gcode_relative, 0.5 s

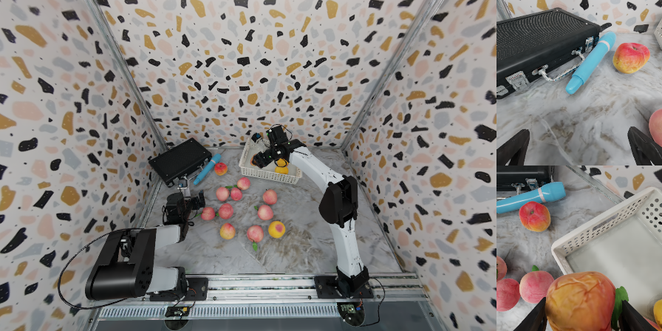R 511 -1 163, 44 48 -76, 71 -70 -3, 65. L 365 316 81, 91 2 -42, 5 -100 5, 94. Camera -57 65 790, 64 -2 -77, -1 -100 2

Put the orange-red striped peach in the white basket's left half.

T1 G91 G1 X52.9 Y-5.3 Z-44.7 A4.9 B-4.9 C-5.9 S39.8
